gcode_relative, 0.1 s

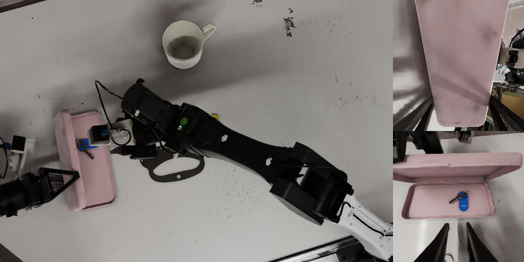R 381 176 41, 6 73 -68, 99 -11 -2, 32. L 331 288 65, 5 -90 -44, -3 -44 90, 90. Camera 189 55 1197, 14 -4 -99, -29 -96 0

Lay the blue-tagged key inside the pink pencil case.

T1 G91 G1 X-3.3 Y-13.1 Z6.8 A-0.1 B0.2 C0.1 S31.6
T2 G91 G1 X0.0 Y0.0 Z0.0 A0.0 B0.0 C0.0 S79.1
